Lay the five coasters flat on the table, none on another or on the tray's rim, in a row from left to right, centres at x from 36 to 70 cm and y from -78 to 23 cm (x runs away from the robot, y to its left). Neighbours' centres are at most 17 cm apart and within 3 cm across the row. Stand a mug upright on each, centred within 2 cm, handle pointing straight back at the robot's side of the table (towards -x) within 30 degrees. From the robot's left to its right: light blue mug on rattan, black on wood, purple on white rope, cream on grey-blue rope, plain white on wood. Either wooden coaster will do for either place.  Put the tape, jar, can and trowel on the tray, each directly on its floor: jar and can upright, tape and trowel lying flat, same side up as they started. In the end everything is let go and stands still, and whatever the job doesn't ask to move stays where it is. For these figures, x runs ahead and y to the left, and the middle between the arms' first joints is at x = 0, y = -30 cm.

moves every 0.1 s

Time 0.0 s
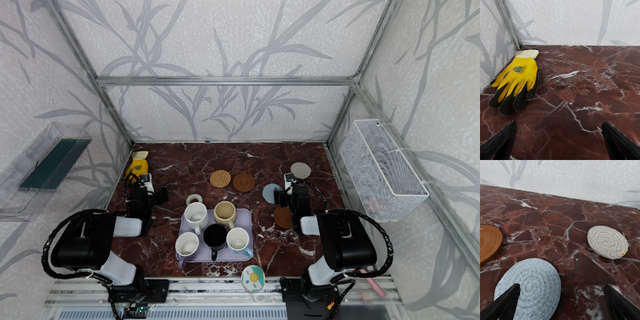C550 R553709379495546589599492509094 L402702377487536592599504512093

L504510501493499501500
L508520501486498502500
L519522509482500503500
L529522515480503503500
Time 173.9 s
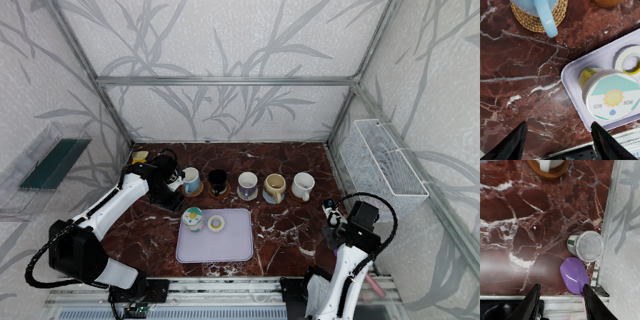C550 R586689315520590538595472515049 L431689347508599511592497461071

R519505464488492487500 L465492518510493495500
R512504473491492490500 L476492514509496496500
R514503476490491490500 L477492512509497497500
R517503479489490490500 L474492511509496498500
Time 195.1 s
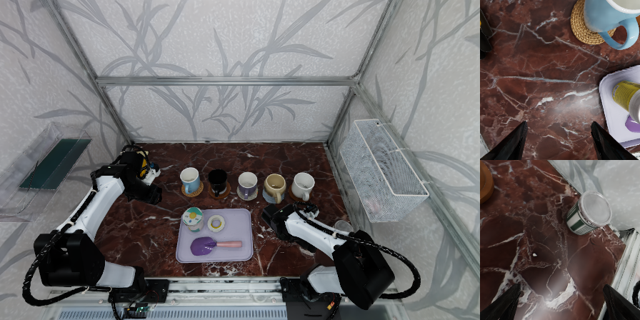C550 R571708322568571517555466424093 L411687354509597524597497474071

R537494511525517496500
R537494511525517496500
R526493510520511496500
R524492510518509496500
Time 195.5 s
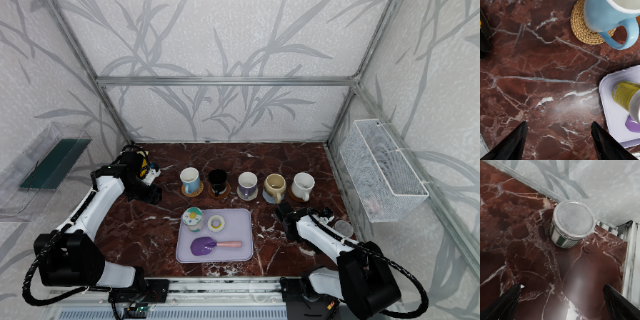C550 R580709323572568517540480411093 L411687354509597524597497474071

R523493509517508495500
R525493506516509495500
R519492506512506495500
R516493506510504496500
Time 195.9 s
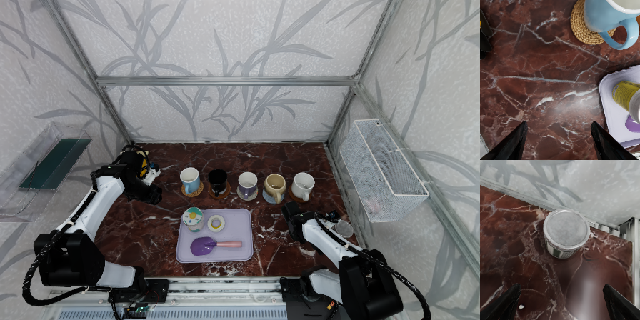C550 R585710324573566517531490405093 L411687354509597524597497474071

R515494504509504496500
R516495502508504496500
R514494502507503495500
R514494502507503495500
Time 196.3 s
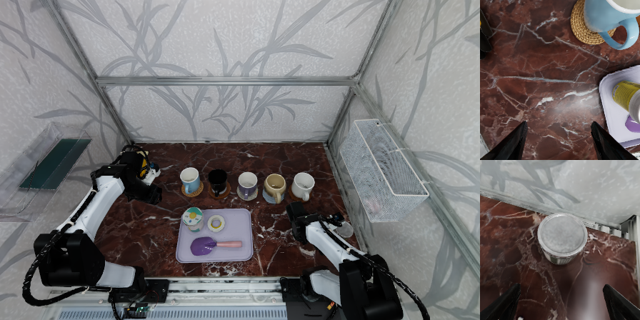C550 R588711324574565517527495404093 L411687354509597524597497474071

R514494501507504495500
R514493501506504496500
R511492502505502496500
R508492502504501495500
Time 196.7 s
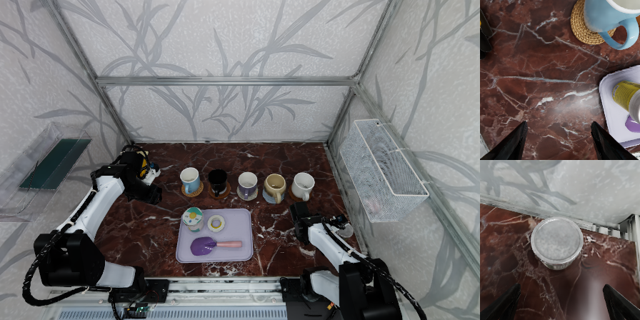C550 R591711324574565516523497403093 L411687354509597524597497474071

R506493502503500495500
R506493501503500495500
R506493500503500495500
R506493500502500495500
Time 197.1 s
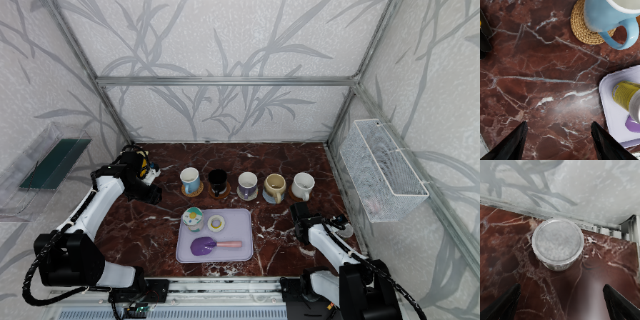C550 R591711324575564517524498403093 L411687354509597524597497474071

R505493501502500496500
R504495501502501497500
R502497501
hold
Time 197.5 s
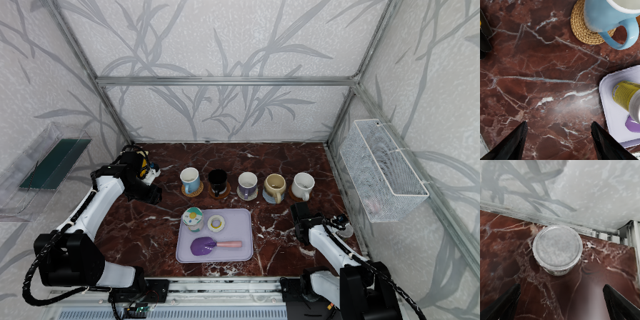C550 R592709324577561518523499403093 L411687354509597524597497474071

hold
hold
hold
R501504511505500503500
R503507523510499505500
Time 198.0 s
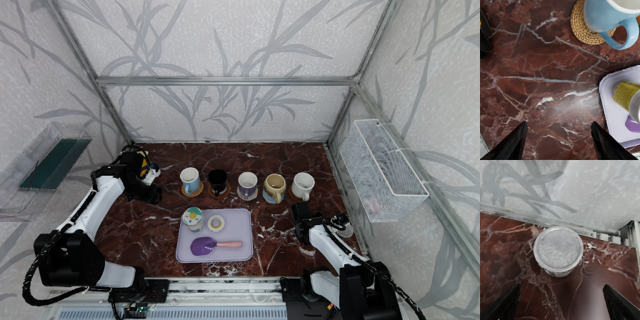C550 R593709325578560519522502403093 L411687354509597524597497474071

R510512527510498505500
R514515529508496504500
R517518525504495503500
R519518523502494502500
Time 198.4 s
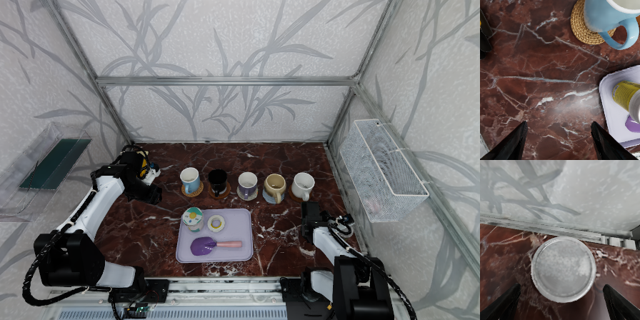C550 R599713329578560519519507402093 L411687354509597524597497474071

R516516518500493502500
R513514516500493501500
R508511510497493501500
R506511503494495500500
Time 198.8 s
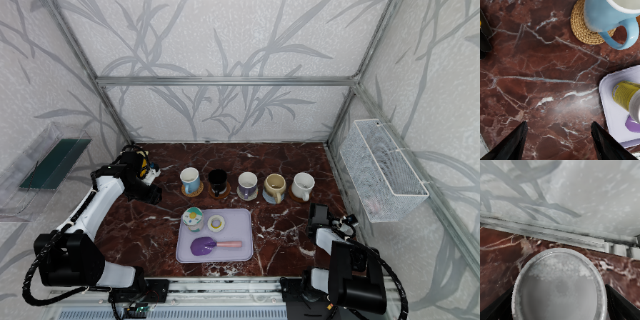C550 R606718329578560517520502402093 L411687354509597524597497474071

R503507503496496501495
R500505504498496501495
R498504505500496502490
R497503506501497502490
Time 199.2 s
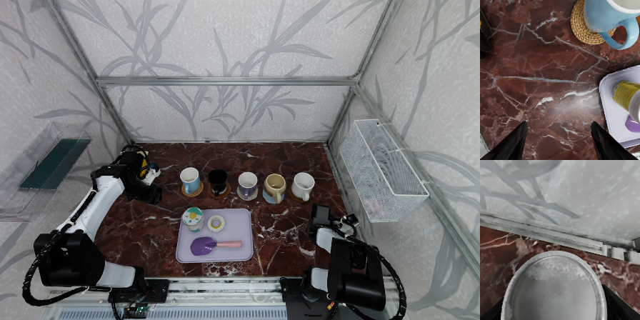C550 R607719328579560516521498402083 L411687354509597524597497474071

R497503506501497502490
R497503505501497502490
R497503505501497502490
R497503503500498502490
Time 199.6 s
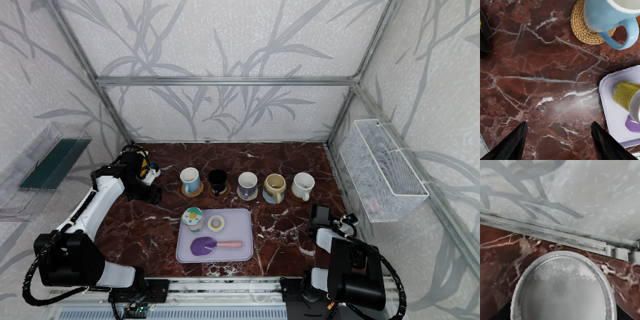C550 R606719329578560518523499403069 L411687354509597524597497474071

R498502501500499502490
R498502501500499502495
R498502501500499502495
R495499494494500500495
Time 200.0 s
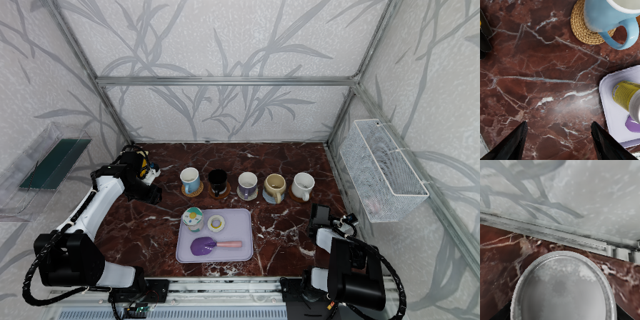C550 R606719329578560518523499403069 L411687354509597524597497474071

R492495487489501499505
R487484491489501499500
R483473496492502498500
R487472501497502497500
